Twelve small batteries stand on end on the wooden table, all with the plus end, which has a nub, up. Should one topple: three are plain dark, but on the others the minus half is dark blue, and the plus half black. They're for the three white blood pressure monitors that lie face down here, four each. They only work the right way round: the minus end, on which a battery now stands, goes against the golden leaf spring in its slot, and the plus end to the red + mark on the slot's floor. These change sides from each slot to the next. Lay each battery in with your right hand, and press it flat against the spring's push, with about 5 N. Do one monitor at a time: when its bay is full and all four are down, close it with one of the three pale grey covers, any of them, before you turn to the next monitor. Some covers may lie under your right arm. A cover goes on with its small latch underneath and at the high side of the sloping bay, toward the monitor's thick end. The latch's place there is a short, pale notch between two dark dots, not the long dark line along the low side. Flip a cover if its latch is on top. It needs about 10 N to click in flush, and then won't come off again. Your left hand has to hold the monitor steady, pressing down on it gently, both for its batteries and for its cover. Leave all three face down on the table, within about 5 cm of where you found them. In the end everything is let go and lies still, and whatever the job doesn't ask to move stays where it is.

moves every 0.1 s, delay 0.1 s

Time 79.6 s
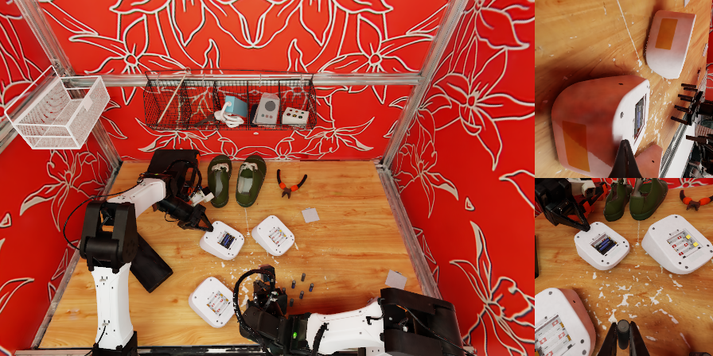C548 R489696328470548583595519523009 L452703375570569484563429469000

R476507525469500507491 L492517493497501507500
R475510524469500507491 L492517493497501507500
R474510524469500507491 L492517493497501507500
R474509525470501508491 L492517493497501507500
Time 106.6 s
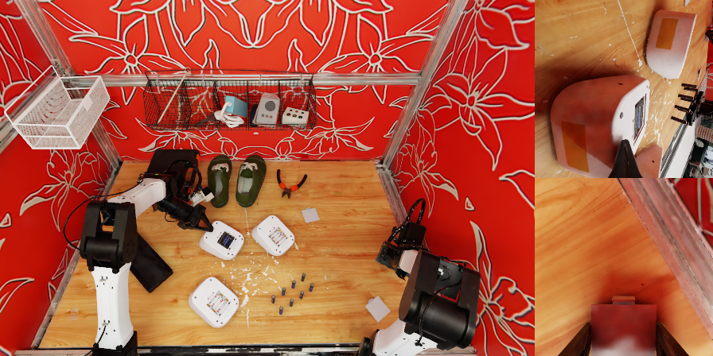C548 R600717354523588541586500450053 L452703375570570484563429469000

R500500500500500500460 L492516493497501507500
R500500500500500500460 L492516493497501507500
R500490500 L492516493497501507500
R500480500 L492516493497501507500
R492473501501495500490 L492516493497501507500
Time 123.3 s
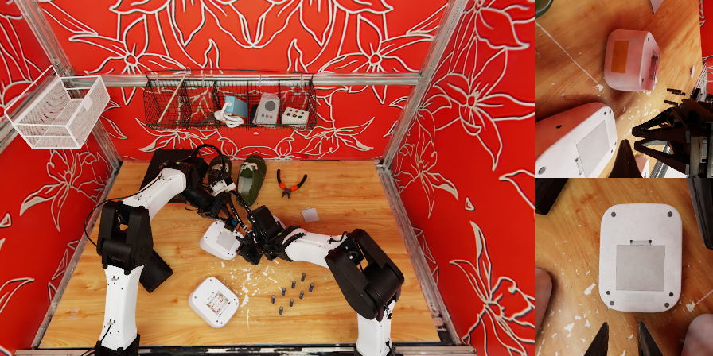C548 R476706357439575526543503590024 L470693377567572481560433457000

R529479478507493515500 L541488508502503497500
R529479478508493515500 L540489507502503497500
R530480477508492515500 L540490506502503497500
R530481476508492515500 L539491504501502498500
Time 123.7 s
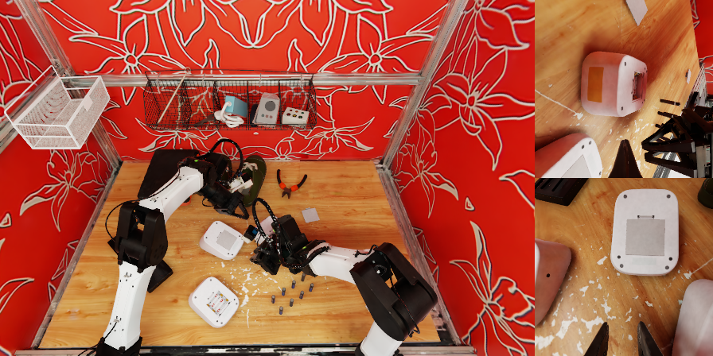C548 R487704350431568526540505592024 L484692380567571481556433451000

R530482476508492515500 L536494503501502498500
R530483475508492514500 L532497503501503498500
R531484474508491514500 L520505501
R532485473507491514500 L509511501
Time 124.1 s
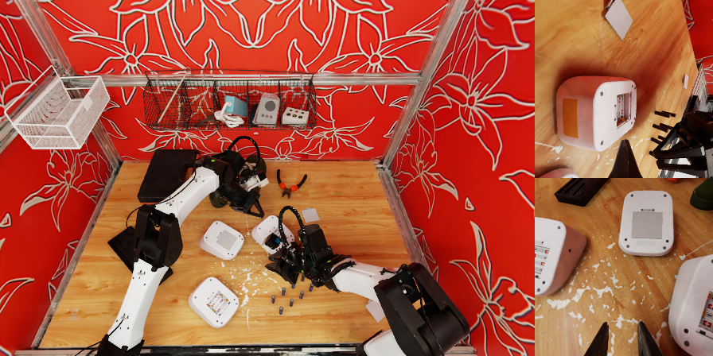C548 R499701343424559527537505593024 L495692381568571480553434446000

R532487472507490513500 L501512499
R532488470507489513500 L500511501
R532490469506489513500 L500504502
R533493466504489513500 L501498503
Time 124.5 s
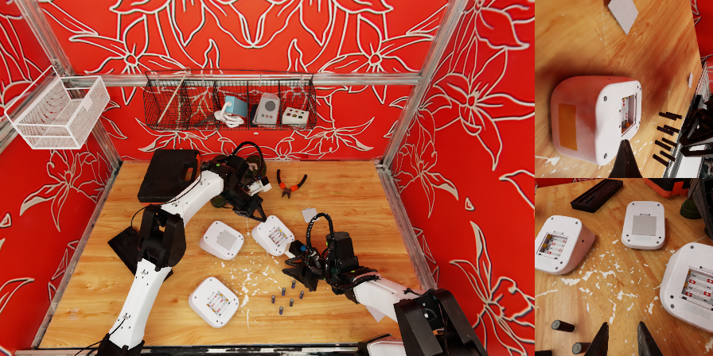C548 R511698339418549529534502594024 L496698380567571478553434448000

R533496465503488512500 L501496503
R531496465503488512500 L500496502
R519496468502488511500 L500495501
R514494476502489512500 L500495501
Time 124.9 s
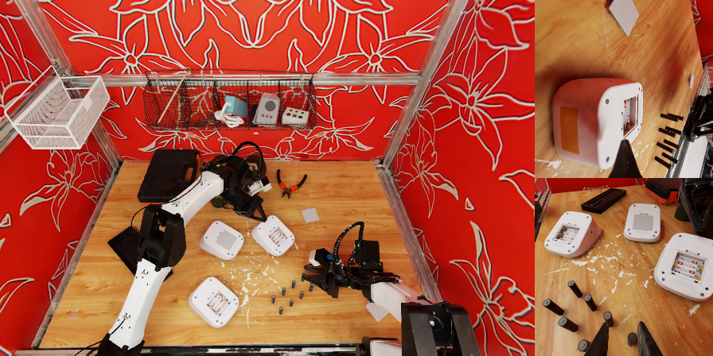C548 R525698335414542528531501595024 L497698380567571478553434447000

R511494481503490512500 L501495500
R512494485502492512500 L501494500
R506496485502494510500 L501494500
R498497485502496509500 L501494500
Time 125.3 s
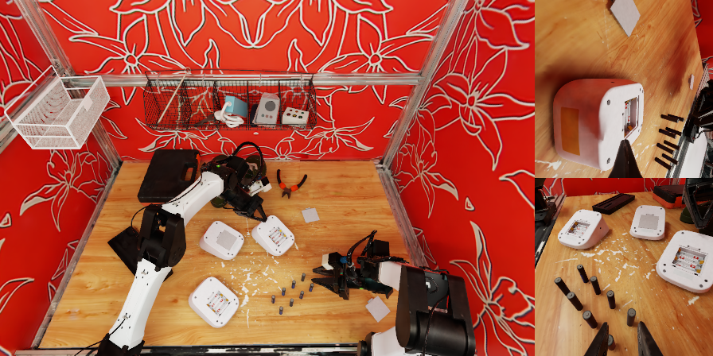C548 R531700333410537522523500597024 L497698380567571479553434448000

R495498486501498508500 L501494499
R496499489500500507500 L501495499
R496500489498500507500 L501495499
R496501489497501507500 L501495499
